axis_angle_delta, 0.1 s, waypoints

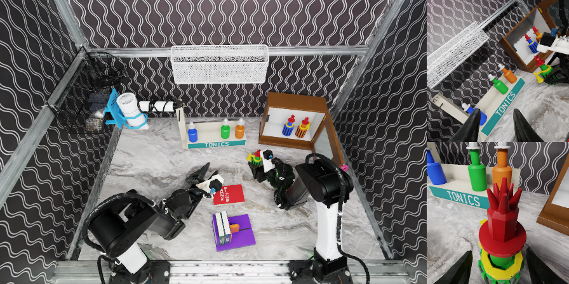R 438 -138 42, 86 46 -23, 47 -88 0, 64. L 311 64 179, 85 -52 7, -35 -66 -66, 41. Camera -122 51 888, 62 1 -78, 0 -100 -1

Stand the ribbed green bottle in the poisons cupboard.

right position: -0.1 0.0 -0.3; rotation: -0.02 0.98 -0.20 1.2; gripper: 6.4
left position: 0.0 0.0 0.0; rotation: -0.69 0.72 0.10 0.4; gripper: 4.0
